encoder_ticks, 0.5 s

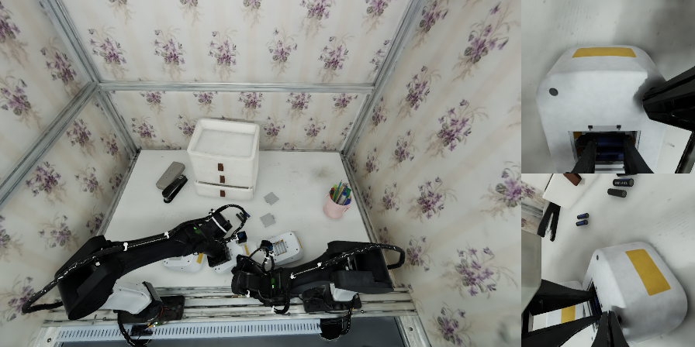R joints 84 92 31 10 43 100, 140 14 64, 74 42 -53, -15 -66 -74, 0. L joints -51 81 42 -32 9 22, 160 67 49, 8 -33 -94, -96 -27 1, 21. Camera -145 -16 882, 64 -7 -77, -6 -100 3
3004,3094,2402,2166,2537,3181,0,1467,2975,2525,1686,2151,2301,21

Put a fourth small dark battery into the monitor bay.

3003,3094,2405,2152,2534,3182,0,1539,3080,2759,1519,2125,2285,61
